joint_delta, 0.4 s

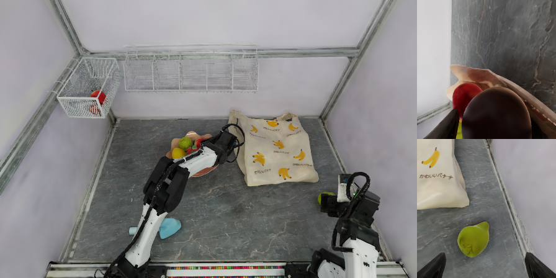R joints -29 37 23 -25 -4 -21, 225 -418 128, 71 -33 -62, -22 -94 25, 91. L joints -37 132 101 -26 -40 41, 503 59 64, 71 25 -66, -59 -29 -75, 69. Camera -112 57 891, 63 0 -78, -1 -100 -1

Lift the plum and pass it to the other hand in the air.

R735325514402392829501 L498500503511504511496
